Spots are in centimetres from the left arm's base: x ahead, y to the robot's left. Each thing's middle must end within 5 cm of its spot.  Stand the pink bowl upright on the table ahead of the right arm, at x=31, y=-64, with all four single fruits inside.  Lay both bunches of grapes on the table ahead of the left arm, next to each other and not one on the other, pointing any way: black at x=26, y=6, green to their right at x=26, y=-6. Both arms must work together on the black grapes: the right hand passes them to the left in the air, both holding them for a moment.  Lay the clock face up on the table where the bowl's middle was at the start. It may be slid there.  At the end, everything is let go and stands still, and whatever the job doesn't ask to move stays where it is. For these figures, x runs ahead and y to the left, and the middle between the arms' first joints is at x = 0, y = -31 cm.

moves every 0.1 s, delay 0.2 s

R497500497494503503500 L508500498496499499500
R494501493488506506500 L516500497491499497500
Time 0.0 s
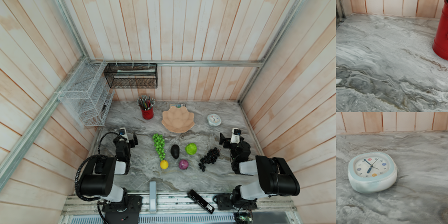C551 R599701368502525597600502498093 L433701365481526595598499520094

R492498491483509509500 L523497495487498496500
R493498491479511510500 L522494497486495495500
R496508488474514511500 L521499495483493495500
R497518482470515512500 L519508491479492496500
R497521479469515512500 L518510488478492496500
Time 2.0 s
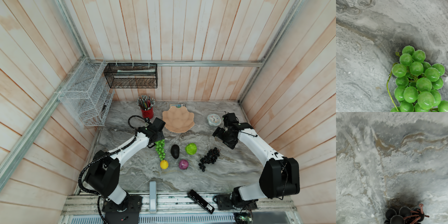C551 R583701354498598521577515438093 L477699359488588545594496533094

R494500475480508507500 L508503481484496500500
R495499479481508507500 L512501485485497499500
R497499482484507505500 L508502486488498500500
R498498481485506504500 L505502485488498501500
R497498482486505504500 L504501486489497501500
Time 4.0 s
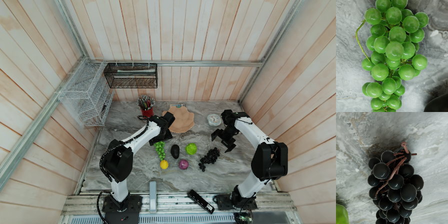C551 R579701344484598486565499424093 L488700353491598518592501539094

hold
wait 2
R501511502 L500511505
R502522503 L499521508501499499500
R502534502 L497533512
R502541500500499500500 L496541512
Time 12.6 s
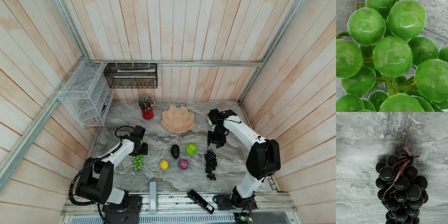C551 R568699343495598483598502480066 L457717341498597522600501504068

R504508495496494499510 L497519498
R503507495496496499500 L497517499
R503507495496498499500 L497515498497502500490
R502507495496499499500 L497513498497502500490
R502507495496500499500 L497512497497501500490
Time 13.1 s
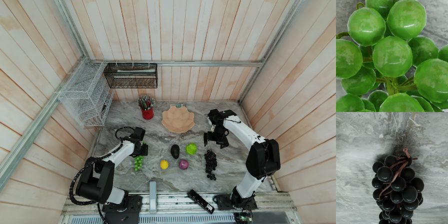C551 R569699343496598482599502486092 L457719341499597524600500504068

R502507495496500499500 L498512497497501499527
R502506495497500499500 L498512497497501499527
R502504495 L498511497497501500523
R501502496 L499507497
R501501498 L500503499
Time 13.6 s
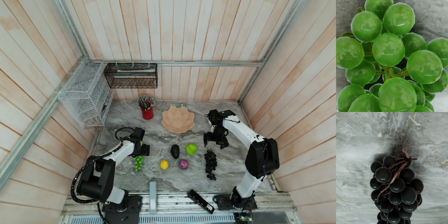C551 R569701342497598480599501487092 L456722341499598522600500503092

hold
hold
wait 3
R500511497
R499522495
R499532495500499500500
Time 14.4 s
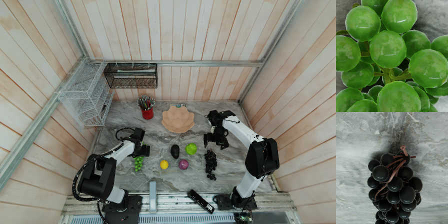C551 R569702341497598479599500487092 L456722340499598521600500502092

R496535500503499501500
R494524506505499501500
R494524506505499502500
R494523507505499502500
R494524504504499501500
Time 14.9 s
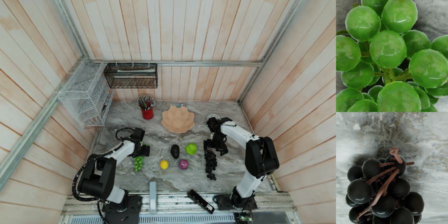C551 R571713336498597476599498487092 L456722340499598521600500502092

R494518505504499501500
R493515507504499501500
R493513506504499501500
R494513504503499501500
R495513503
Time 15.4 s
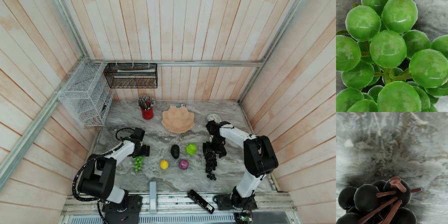C551 R570720336498597477599499487092 L456722340499598521600500502092

R494512503
R494511504
R494511503
R494509503
R494506503
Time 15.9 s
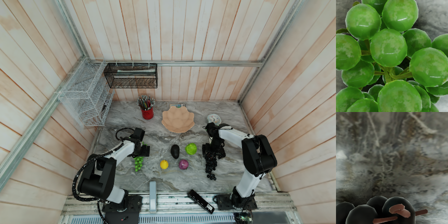C551 R571724335498597477599499488092 L456722340499598521600500502092

R494504504
R494502504
R495502503
R495502503501499501460
R496502503501499501460
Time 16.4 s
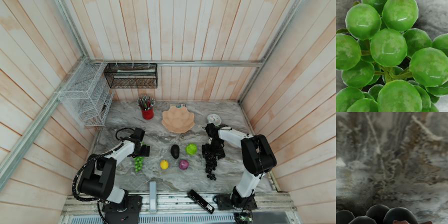C551 R570725335498597478599500488092 L456722340499598521600500502092

R497501502501500500460
R497501502501500501460
R497501502501500501460
R497501502501500501460
R497501502
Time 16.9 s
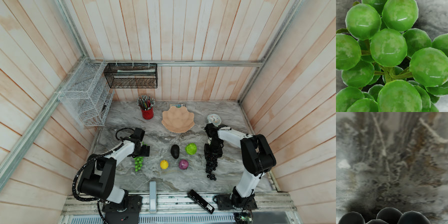C551 R570725335498598478599499489059 L456722340499598521600500502092

R497501502
R497501502
R497501502
R497501502
R497501502
R497501502
R497501502
R498488502
R498476502
R496462503
R496451503501501501490
R493445502502504501490
R491445499502505501490
R484450498502508501490
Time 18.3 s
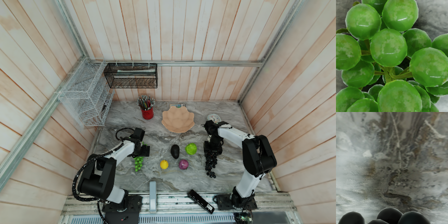C551 R568716339498598481599500489059 L456722340499598521600500502092

R478454499502510502490
R472460502503513503490
R469464505505515504490
R466471507506517505490
R464476509506518505490
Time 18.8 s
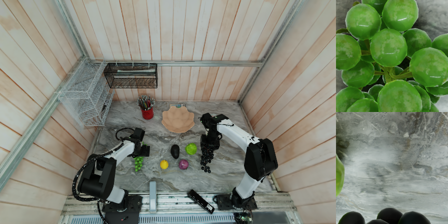C551 R558702341494599487598503481058 L456722340499598521600500502092

R462479512507519505490
R460481516508520506490
R459484518508520506490
R460485520508520506490
R472487517507515505490
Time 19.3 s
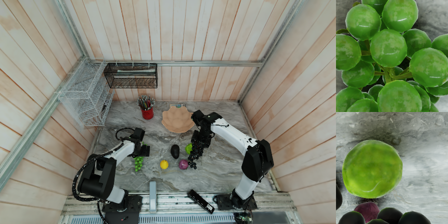C551 R542697344488599496593509464058 L456722340499598521600500502092

R475486516507514505490
R478486516507513504490
R476485517508513504490
R482487515507510503490
R486487514506509503490
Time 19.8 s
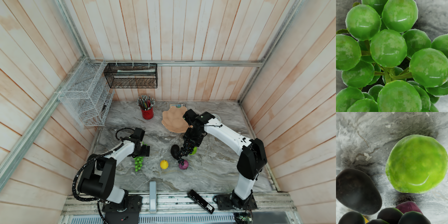C551 R531695347484599503586515451058 L456722340499598521600500502092

R489487514506508502490
R488487514507507502490
R488488513507506502490
R489488513506506502490
R490488514506506503490
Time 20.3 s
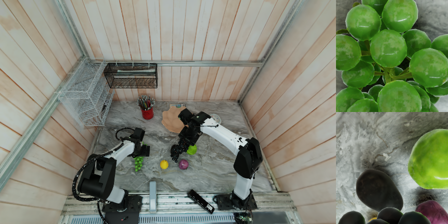C551 R526694348484598507582517445058 L456722340499598521600500502092

R491487514506505503490
R492488512506505502490
R494488511506503502490
R496489510505503502490
R498489510505502502490
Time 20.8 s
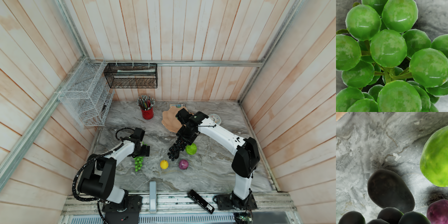C551 R523694350483598509579519442058 L456722340499598521600500502092

R498489510505502502490
R498489510505501502490
R498489510505501502490
R499490508504501501490
R500493506503501501490
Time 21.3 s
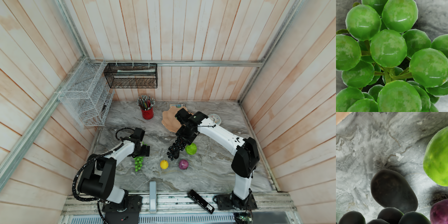C551 R522693351482598511578521441058 L456722340499598521600500502092

R501496503
R501498501
hold
hold
hold
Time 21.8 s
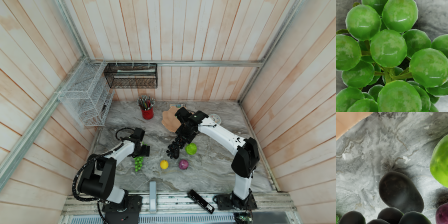C551 R522691352482597513578522442058 L456722340499598521600500502092

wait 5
L500487498
L500474496
L501461495
L501453492502501499500
L505453488503503500500
L509456483502504500500
L517461481505507501500
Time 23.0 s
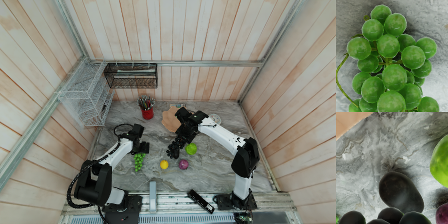C551 R522691352482597513578522442058 L456709341500597525600499503092

L524464481508510500500
L530470481512512500500
L533473484515513500500
L536479486518514500500
L536486488519514500500
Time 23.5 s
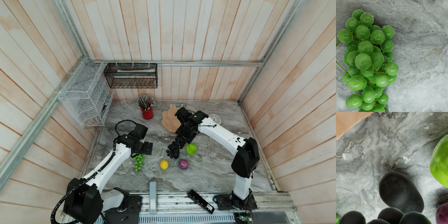C551 R522691352482597513578523442058 L467695336505593537599500488092

L536490490521514500500
L538489494522514499500
L540487496524514498500
L541485498525514497500
L541483498525514497500
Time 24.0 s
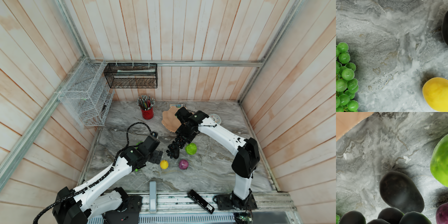C551 R522691352482597514578523442058 L482691329514583554593507465092

L541481498525514496500
L543480498526515496500
L543480498526515496500
L543485506524514496500
L543491515522512496500
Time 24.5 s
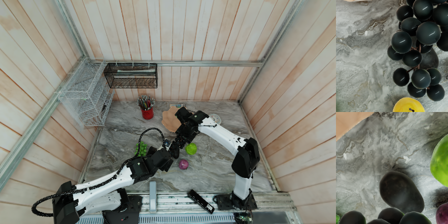C551 R522691352482597514578523442058 L498687326529567568584517448092

L536500523516508497500
L529503525512505496500
L522500524509503495500
L515496517507503494500
L514497512505504495500
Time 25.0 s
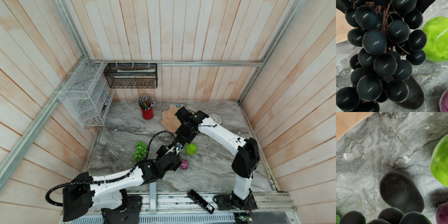C551 R522691352482597514578523442058 L510690333534557575578527444092

L513498510504504495500
L512502509503503496500
L511502508502503496500
L511499507503503496500
L511497507503503495500
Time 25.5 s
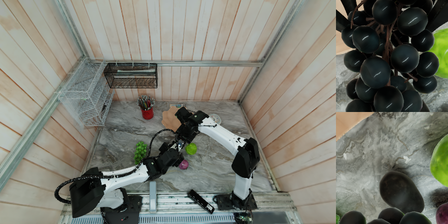C551 R522691352482597514578523442058 L512693337535555576578527444092

L511497507503503495500
L511497507503503495500
L510495505503503496500
L509493503503503496500
L508491502503503496500
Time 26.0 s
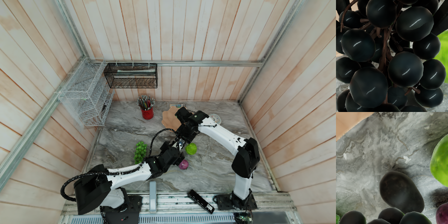C551 R522691352482597514578523442058 L513695339535555576578527444092

L508490502503503495500
L508491502502503495460
L506492501502502496460
L505494500501502497460
R496499503 L507494498501502496460
